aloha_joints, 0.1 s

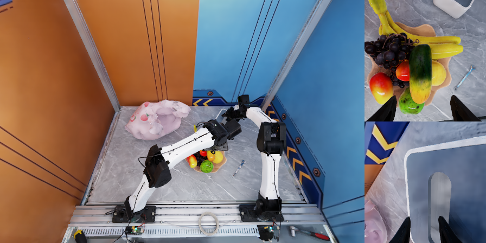R joints 1 136 112 -36 -23 44, 571 -229 81, 47 40 -79, -43 -67 -60, 38. L joints -61 122 126 -77 -16 -58, 270 -84 201, 39 -9 -92, -3 -100 8, 72. Camera -142 78 876, 65 -1 -76, -1 -100 0
[-1.067, 2.134, 2.194, -1.338, -0.284, -1.007, 0.75, 0.014, 2.369, 1.955, -0.630, -0.393, 0.769, 0.40]

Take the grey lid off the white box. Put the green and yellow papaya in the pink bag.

[-1.040, 2.212, 2.201, -1.321, -0.272, -0.971, 0.74, 0.031, 2.411, 1.987, -0.606, -0.383, 0.783, 0.40]
